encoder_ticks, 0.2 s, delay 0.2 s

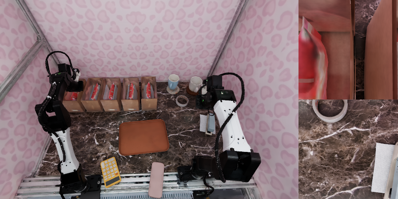R joints -10 71 74 -63 0 0, 294 -359 243, 47 -8 -88, -18 -98 0, 40. L joints 9 133 126 -53 7 12, 565 376 140, 48 -3 -88, -8 -100 -1, 11. Camera -137 -26 881, 61 -7 -79, -10 -100 1
1936,2856,2894,1328,2050,2051,40,2153,3560,3477,1443,2125,2181,11

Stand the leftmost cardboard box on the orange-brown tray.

1936,2856,2894,1328,2050,2051,40,2135,3559,3443,1467,2060,2188,3
